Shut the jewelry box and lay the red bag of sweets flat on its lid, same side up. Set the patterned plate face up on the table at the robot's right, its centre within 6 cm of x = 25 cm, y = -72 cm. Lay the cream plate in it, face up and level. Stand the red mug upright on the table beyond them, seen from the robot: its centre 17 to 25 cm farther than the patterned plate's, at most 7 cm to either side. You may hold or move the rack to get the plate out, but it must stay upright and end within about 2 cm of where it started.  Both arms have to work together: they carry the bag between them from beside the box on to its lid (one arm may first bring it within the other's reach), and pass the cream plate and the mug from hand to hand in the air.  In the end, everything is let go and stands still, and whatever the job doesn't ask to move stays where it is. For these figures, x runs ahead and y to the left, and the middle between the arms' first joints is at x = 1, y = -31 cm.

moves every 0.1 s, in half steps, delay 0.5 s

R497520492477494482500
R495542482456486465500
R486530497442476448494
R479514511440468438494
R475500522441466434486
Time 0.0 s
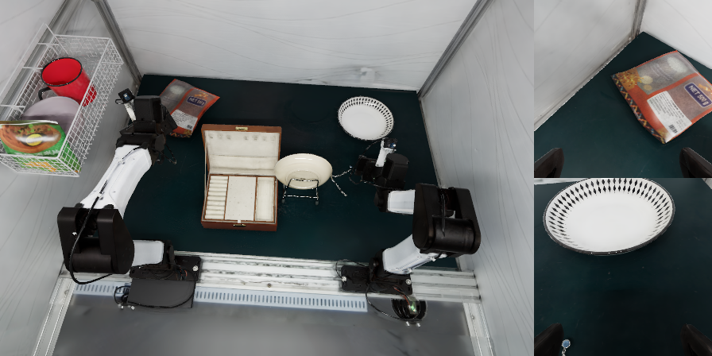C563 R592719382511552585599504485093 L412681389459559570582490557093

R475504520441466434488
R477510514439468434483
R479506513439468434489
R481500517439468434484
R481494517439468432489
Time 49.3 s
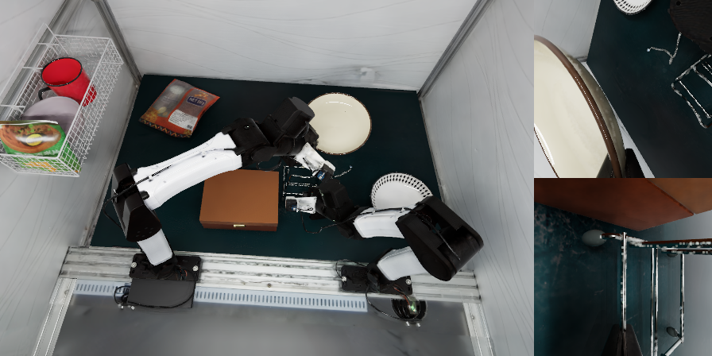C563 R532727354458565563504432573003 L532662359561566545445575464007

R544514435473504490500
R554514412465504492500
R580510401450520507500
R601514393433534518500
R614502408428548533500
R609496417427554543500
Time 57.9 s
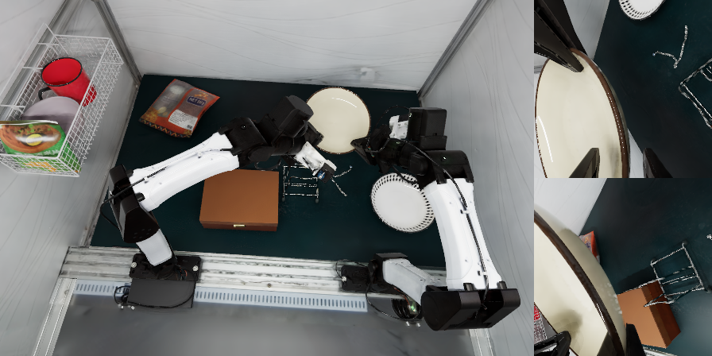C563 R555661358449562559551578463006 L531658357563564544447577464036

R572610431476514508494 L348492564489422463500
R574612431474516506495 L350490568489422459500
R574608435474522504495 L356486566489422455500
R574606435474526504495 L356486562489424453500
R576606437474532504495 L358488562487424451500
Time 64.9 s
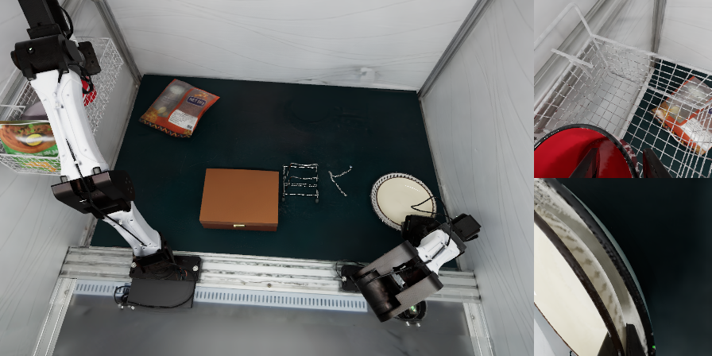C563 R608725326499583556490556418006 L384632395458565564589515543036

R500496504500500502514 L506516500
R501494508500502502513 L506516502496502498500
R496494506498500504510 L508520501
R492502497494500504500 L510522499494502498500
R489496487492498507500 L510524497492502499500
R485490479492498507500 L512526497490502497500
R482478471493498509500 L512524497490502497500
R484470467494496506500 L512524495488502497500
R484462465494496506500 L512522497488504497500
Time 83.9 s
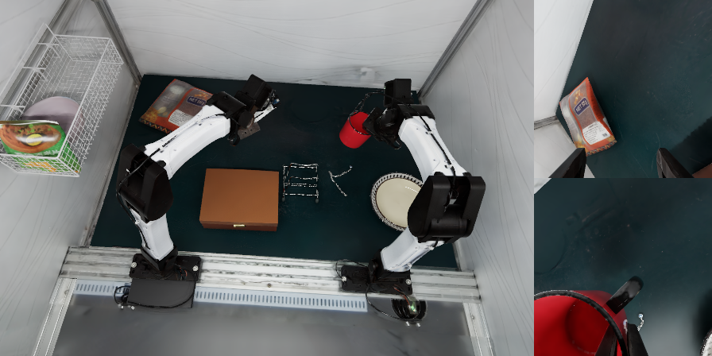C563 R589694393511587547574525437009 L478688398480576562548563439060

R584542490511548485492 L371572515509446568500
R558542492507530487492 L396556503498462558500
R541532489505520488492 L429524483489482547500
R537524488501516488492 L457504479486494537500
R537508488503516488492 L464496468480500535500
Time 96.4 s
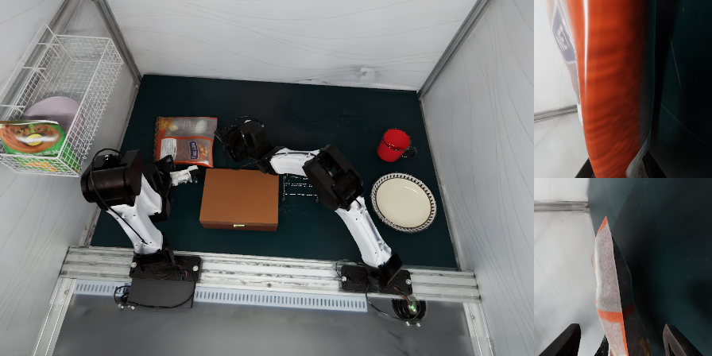C563 R459717400424540552533592478066 L418724383499539592500592461030

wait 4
R496506502
R492512507
R489526511500498500500
R487534513
R481538517498498498500
R473532520496498496500
R466520524
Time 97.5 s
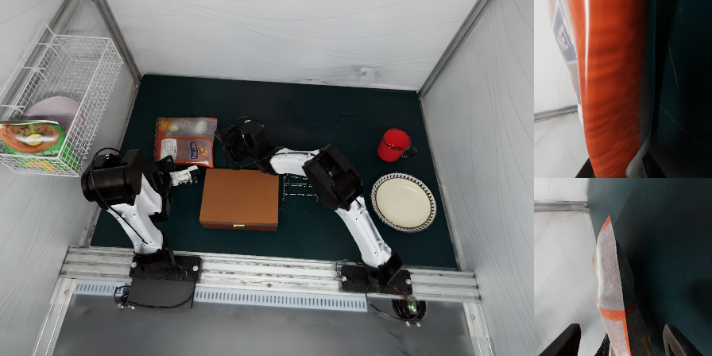C563 R459718400424540552533592478066 L418724383499539592500592461030

R464512524496500496500
R461516523496500496500
R459516521496500496500
R461510515498498498500
R464504508498498500500
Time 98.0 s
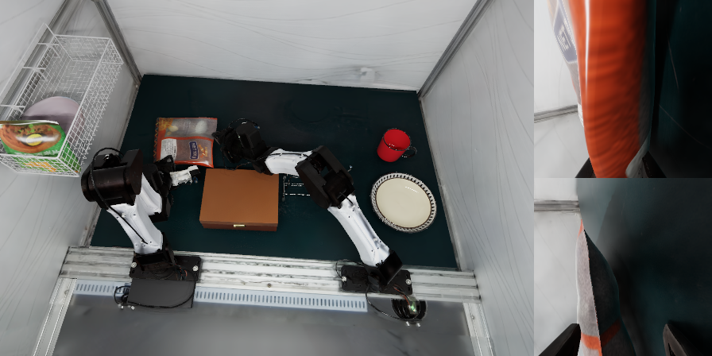C563 R454724405424540551533591477066 L418724383499539592500592461030

R476502500
R486498497500500500500
R491502493
R493502492
R493502492500500500460
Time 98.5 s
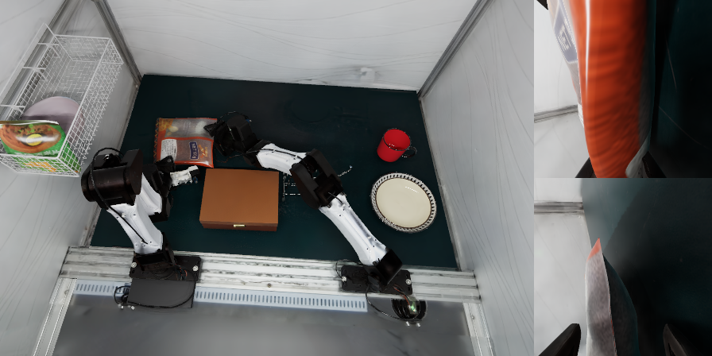C563 R447725411424539551533592478066 L418724383499539592500592461030

R494502494500500500460
R493502492500500500460
R496504494500500500469
R496502494500500500470
R496502494500500500470
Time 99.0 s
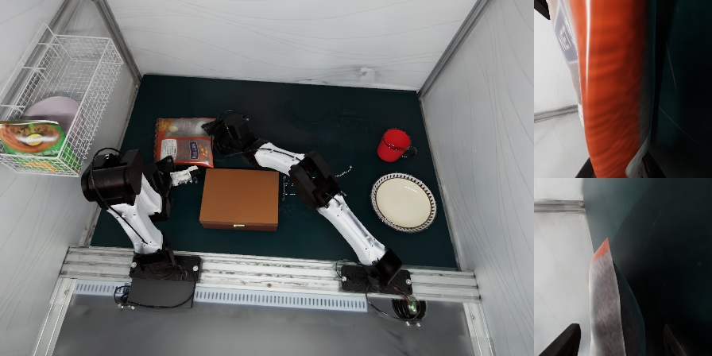C563 R446724411423539551532592478039 L418724383499540592500592460030

R496502494
R496502494
R496502494
R496502494
R496502494
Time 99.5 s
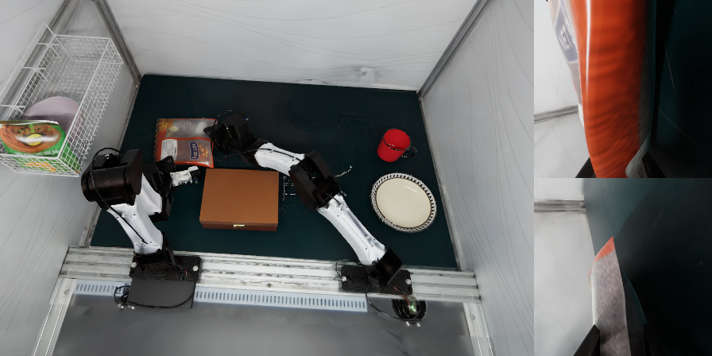C563 R446724411424539551532592478031 L418725383499540592500592460030

R496502494
R496502494
R496502494
R498502496
R498502496
R498502496
R498502496
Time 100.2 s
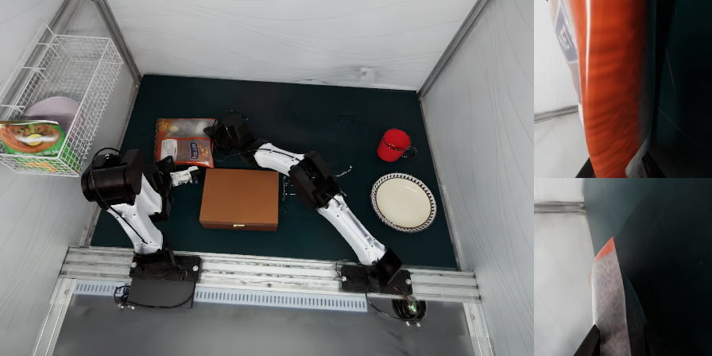C563 R446724411424539552532592478031 L418725383499540592500592460030

R498502496
hold
hold
hold
R502492496496498496490 L503508488486502497490
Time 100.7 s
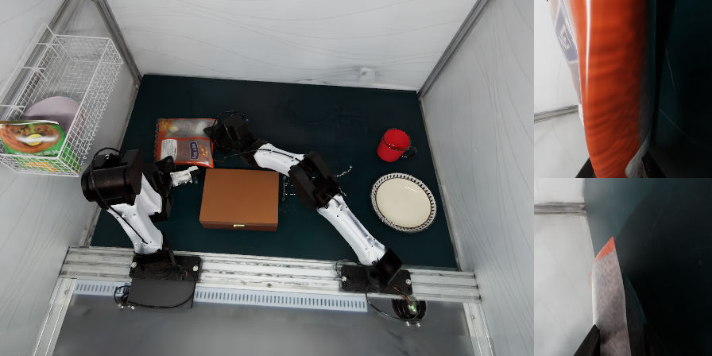C563 R446724411424539552532592478031 L418725383499540592500592460030

R503484492494498494490 L506520474474502494490
R503458492494498494490 L508498469470502494490
R506426496498498494490 L510476471474502494490
R508398497501498492490 L511452477480502493490
R510376505507498491490 L509434487486502493490
R513348513514502495490 L508414495492502495490
R513332515518504499490 L508402497496502496490
R528328504522506505490 L519402487500504498490
R544328491525510508490 L531406478502504500490
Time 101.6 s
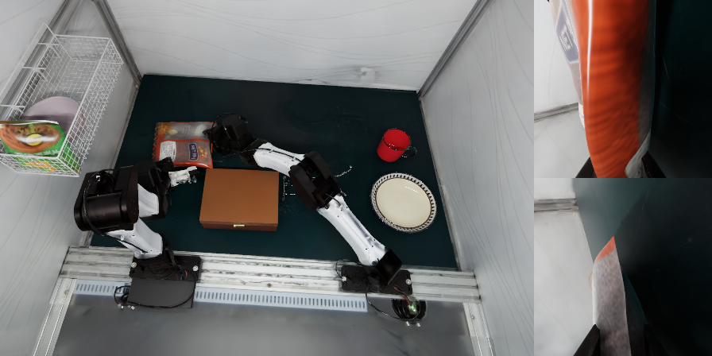C563 R445723408424544548533590470031 L418720379498549587501587451029

R562360472523512509490 L544436463502504498490
R570386463521514509490 L547458455502502500490
R579414451517516509490 L550482445
R584434440514516507490 L550498435496498500490
R588448434510516505490 L550506433496498500490
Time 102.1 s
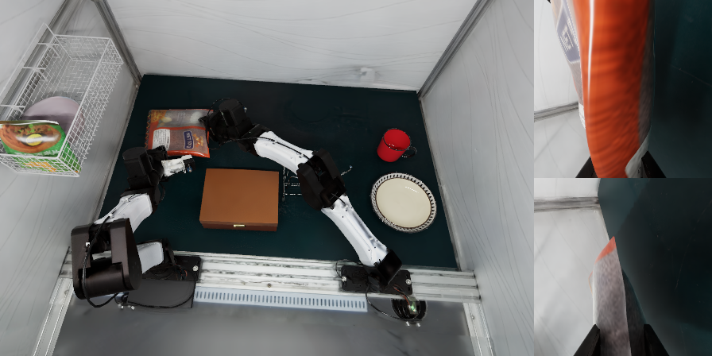C563 R447703408424541550532591473031 L420701378499546589500589454029

R588452434510516503490 L548504437498496500490
R582452440510514501490 L542500445500496502490
R579454445510514501490 L537496451502494502490
R571458447508512501490 L531494456504494502490
R569464445508512501490 L527494458504494504490
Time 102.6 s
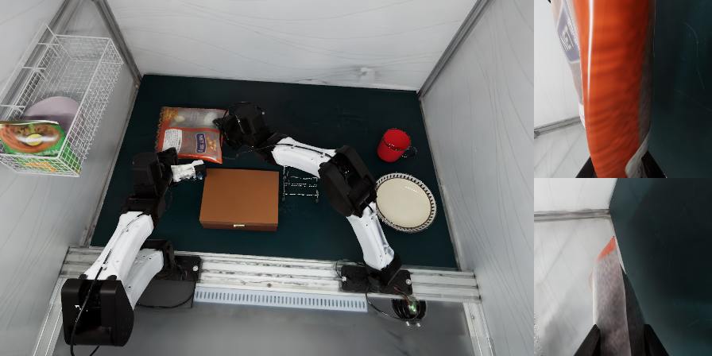C563 R465696394429540559529592473031 L435695367507544590496590456029

R563466446506512502490 L521494458506494504490
R561470446506512502490 L517494461506494504490
R555470446504512500490 L513492461506492504490
R553474446504510500490 L511492461506492504490
R549476447502510500490 L507490461506492504490
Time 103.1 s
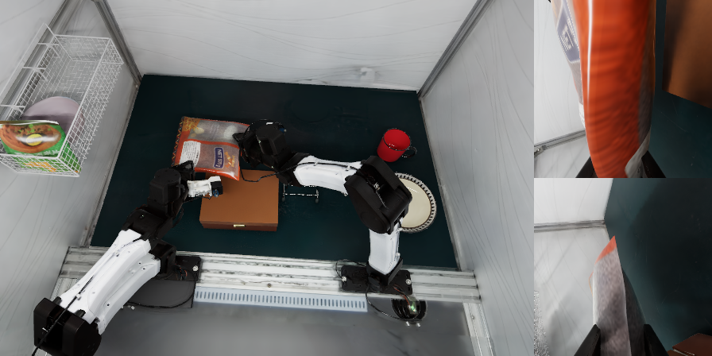C563 R479695382434540564527592471030 L447694358513543589493590458029

R545476447502510502490 L503488462508492503490
R541476447502510502490 L499486462508492503490
R541476447502510504490 L498482464508492503490
R537478447502510504490 L496482464508492503490
R535478448502510504490 L494480464510490503490
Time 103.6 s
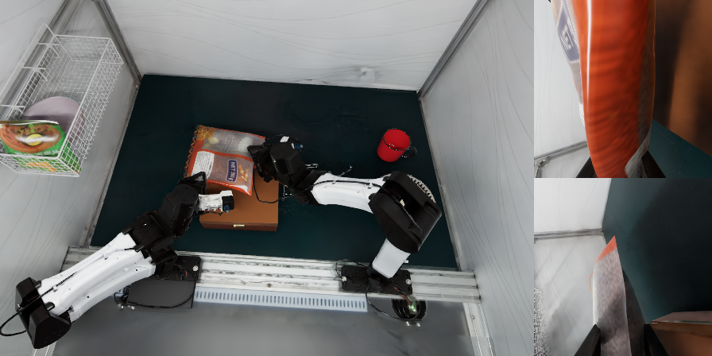C563 R490695371440540569527592470030 L456695349520542589492591459029

R531480450502510504490 L492478466510490499490
R529482450502508504490 L492478468510490499490
R523482454502508506490 L492478470510492497490
R519478459502506506490 L492476474512492497490
R512478463505504508490 L494478476512494497490
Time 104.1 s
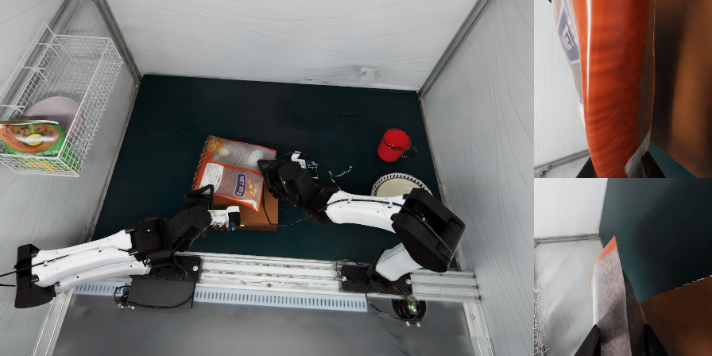C563 R497695359444540573526591469030 L462696339526541587490591460029

R506476464507500508490 L501478480514496497490
R500482476507498508490 L499482490514498501490
R493486484506494506490 L498484500516500505490
R488478495508492505490 L493478509518498507490
R486474497508492505490 L491476511518498507490
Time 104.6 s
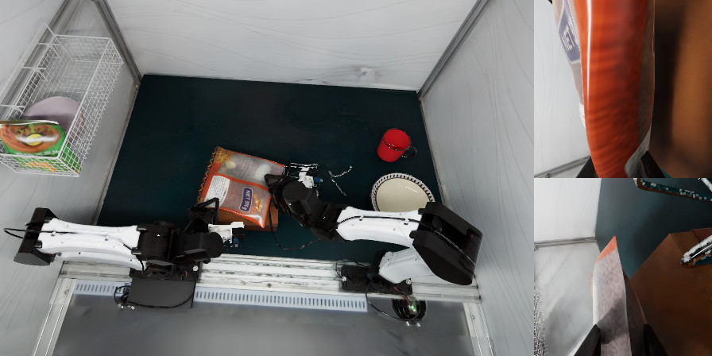C563 R502698348448542574525591466030 L466698329531543585489590458029

R486472497508492505490 L489476511518498507490
R484472497508492505490 L489476511520496507490
R484472497508492505490 L489476511520496507490
R484470497508492505490 L487476513520496507490
R484470499508492505490 L487474513520496507490
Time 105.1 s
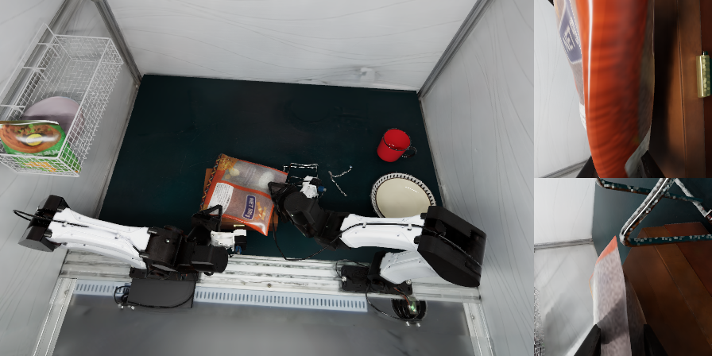C563 R504700345449542575524591465030 L468700327532544584488589457029

R484472497506492506490 L487476513518496507490
R484474497504492506490 L487476513518496507490
R484476497504492506490 L487478513516496507490
R484478495502492506490 L487480511516496507490
R486478495502492506490 L487480511516496507490
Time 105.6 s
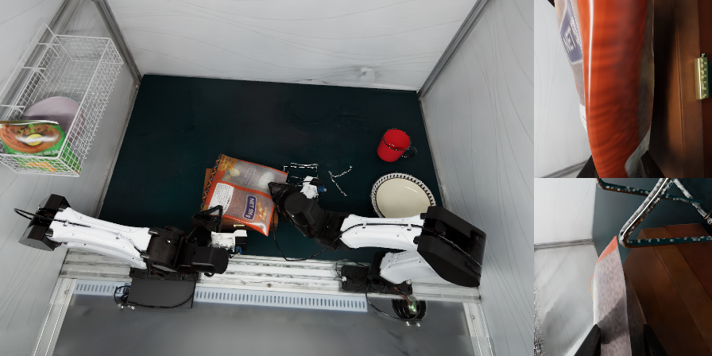C563 R504700345449542575524591466030 L468700327532544584488590458029

R486478495502492506490 L487480511514496507490
R486480495500492506490 L487482513514496507490
R486482495500494506490 L489482511512496505490
R488486495500494504490 L489486511512498505490
R488486495498494504490 L489486511512496505490
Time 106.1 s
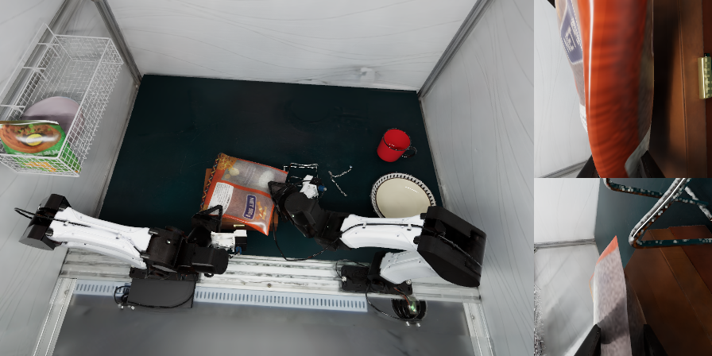C563 R503699346449540576525591468030 L468699327533543584488590459029

R488488495498494504490 L491488511510496505490
R487490493498494504490 L491490509510496505490
R487494493496494504490 L491492509508496503490
R489494493496494504490 L493492509508498503490
R489496493496494504490 L493494509508498503490
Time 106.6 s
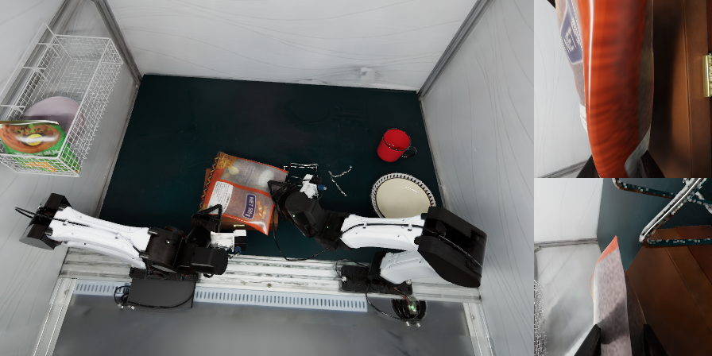C563 R503698346448539576524592470030 L468698327533541585488591461029

R489496493496494504490 L493494509508498505490
R489498493496494504490 L492496507506498504490
R489498493496494504490 L494498506506498504490
R489498493496494504490 L494498506506498504490
R489498493496494502490 L494498506506498504490
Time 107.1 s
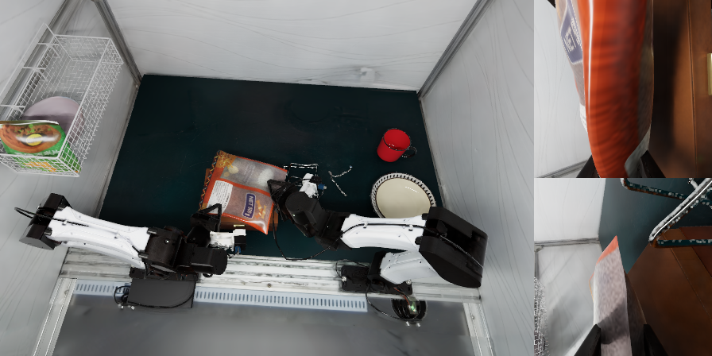C563 R503697346448538577524592470030 L468697327533540586488591462029

R489500493496494502490 L494498504506498504490
R489500493496494502490 L494498504506498504490
R489500493494494502490 L494498506504498504490
R489500493494494502490 L494498506504496502490
R489500493494494502490 L494498504504498504490
R489502493494494502490 L494500504504498504490
R489502493494494504490 L494498504
R486502493496496506490 L494504504504496500490
R484502493499496510490 L492510503504494496490
R481514491499496510490 L490522501502494496490
R479526487497496510490 L490534499502496496490
R483538485494496506490 L490538497502498498490
R489544481492496503490 L492538497502500500490
R491532483492496503490 L496528498
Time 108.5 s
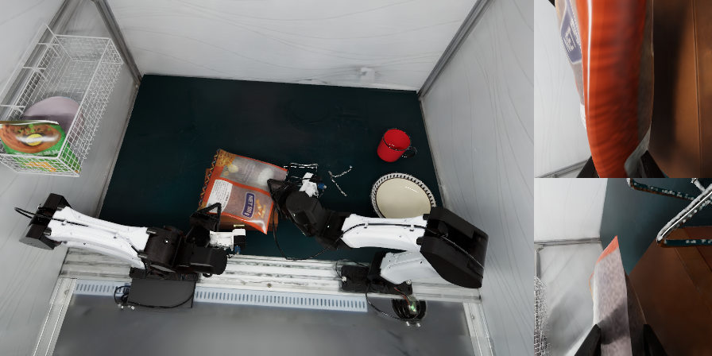C563 R503696346448538577524593471030 L467697327532539586487592463029

R493524484492496505490 L496520500
R493520484494496504490 L496516500
R493520484494496504490 L496514500
R493520484494496504490 L496514500
R493518486492496505490 L496514500
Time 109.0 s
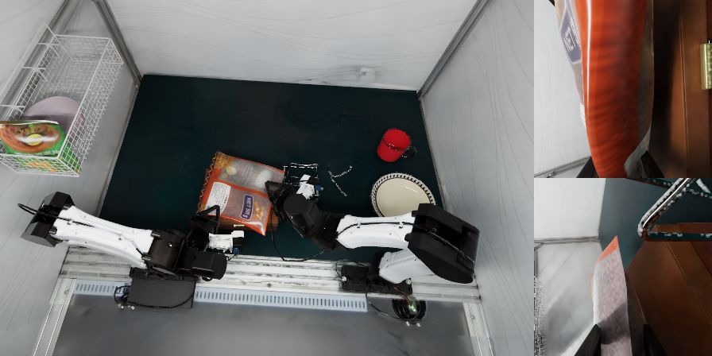C563 R502700346448537577525593471030 L466700327531539587488592463029

R493518486492496505490 L496514500
R491518487492496505490 L496514500
R491518485492496503490 L496514500
R491518487492496505490 L496514500
R491518487492496505490 L496514500
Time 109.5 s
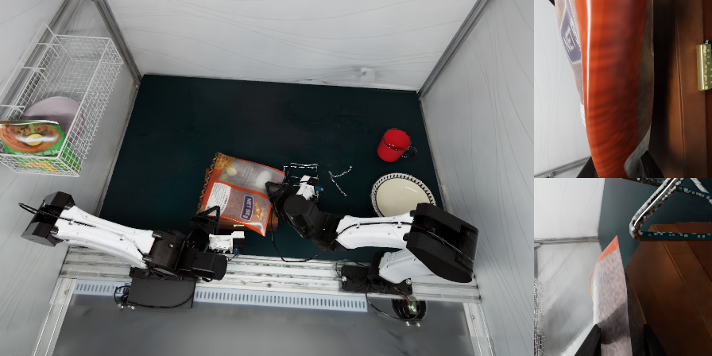C563 R502700346448537577524593472030 L466701327531538587488592464029

R491518487494496504490 L496514500
R491518487492496505490 L496514500
R491520487494496504526 L496518500500500500526
R491522487494496504526 L498520500500500500526
R493524486494496504522 L494522500500498500522
R519522511496512500500 L484534501494498506500
R543520517498522498500 L476540498493496509500
R559522512498524496500 L473542492490496507500
R576524503498526494500 L471542488488496507500
R592522498498530494500 L469540486489494511500
R604528497497532488500 L467534484487494511500
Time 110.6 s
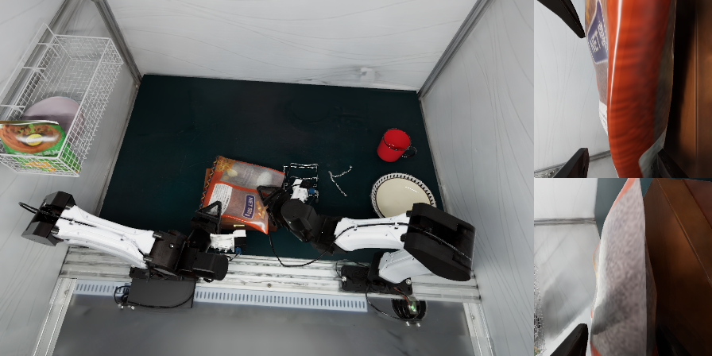C563 R496701340438538569526592472054 L468698327532533589492594468053

R612536499495534482500 L463532484487494513500
R614532502495536480500 L459528487489494515500
R616526502497538478500 L453526489489492519500
R603518509499536482500 L455524489491492523500
R589518518499536484500 L453524489492492525500
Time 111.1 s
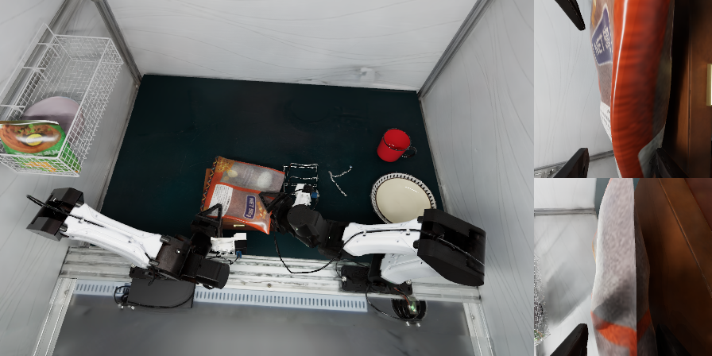C563 R499700334434537565525593473054 L469698324534531589496595468053

R576530531499536486500 L453528491494494528500
R565538538499536486500 L456530495494494532500
R559542540499536486500 L450534505494492532500
R557544540499536486500 L445536512494488532500
R557544542499536486500 L441538518494488534500
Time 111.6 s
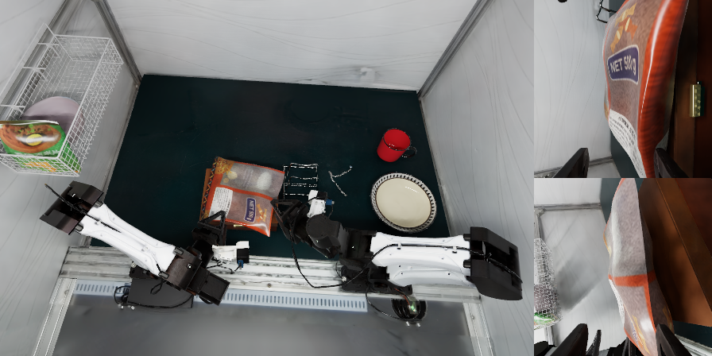C563 R507692326431534564522594473054 L473696318540530587499594467053

R559542542499536484500 L441538518494488534500
R559544542499536484500 L443538518494488534500
R559544542499536484500 L443538518494488534500
R553538539501534486500 L445538518494488534500
R544526535503530490500 L449536515494490532500
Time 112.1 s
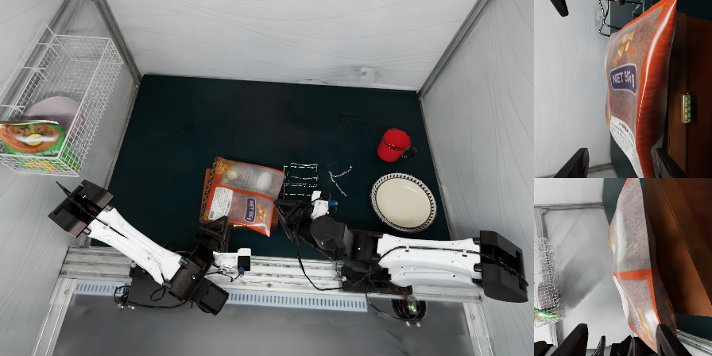C563 R508691325431534564522594473054 L474695315542530586499595467053

R532510528504524494500 L459530513496490528500
R521500521506516498500 L470522506495494520500
R513494515506512498500 L480514503497496514500
R507494508504506500500 L486508503497496508500
R502496504 L494504500
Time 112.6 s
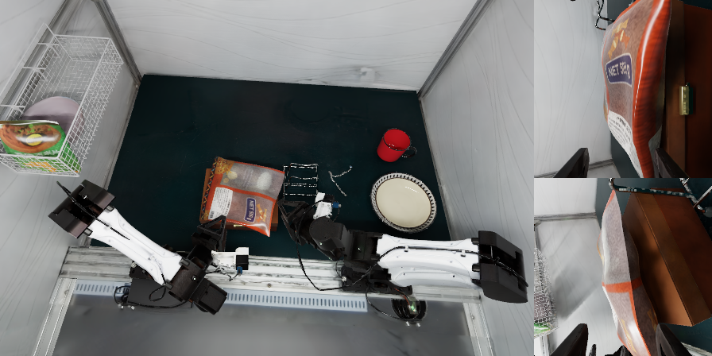C563 R512697328438539568525592469054 L471697316539533586494594467053

hold
R498496498
R498498498 L504498500
R498496498 L504498500
L504498500
